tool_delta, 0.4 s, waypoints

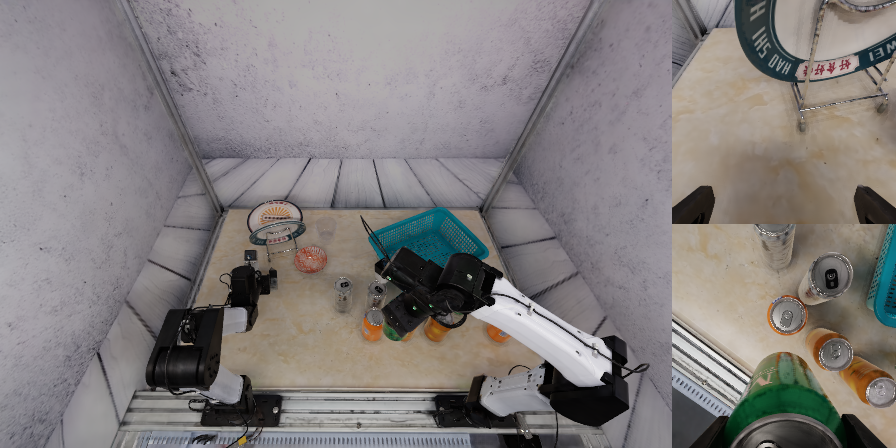R 144 626 282, -19 95 24, 80 0 60, 66. L -270 816 510, -9 48 87, 100 6 7, 88. Camera 898, 0 75 66, 100 1 0

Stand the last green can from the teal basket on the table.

R487456522502506499495 L500500500500500500500
